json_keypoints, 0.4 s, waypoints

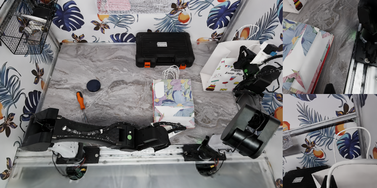R 382 -455 314, 99 7 15, 10 -96 -24, 2. L 63 -118 145, 35 -69 -63, -93 -32 -17, 0. Camera -138 4 837, 50 -1 -87, -2 -100 0
{"right": {"points": [263.9, -462.4, 295.7, 381.0, -443.8, 317.0, 383.3, -465.2, 311.5]}, "left": {"points": [21.0, -34.6, 221.4, 53.3, -120.8, 143.7, 72.0, -114.4, 147.0]}}

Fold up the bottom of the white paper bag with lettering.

{"right": {"points": [269.1, -451.3, 331.0, 386.8, -433.1, 349.0, 388.9, -452.3, 343.8]}, "left": {"points": [21.0, -34.7, 221.4, 53.3, -120.8, 143.8, 72.0, -114.5, 147.1]}}
